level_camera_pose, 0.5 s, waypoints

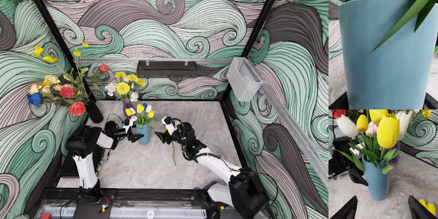R -20 662 431, -77 26 59, 62 5 79, 72. L -147 758 487, 98 2 20, 20 -2 -98, 87. Camera 886, 0 75 66, 100 0 0
R495666358423526559562505579072 L463690372598502520520498402087

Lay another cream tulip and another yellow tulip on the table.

R492653353418503558558500582073 L463690372598502520520498402070
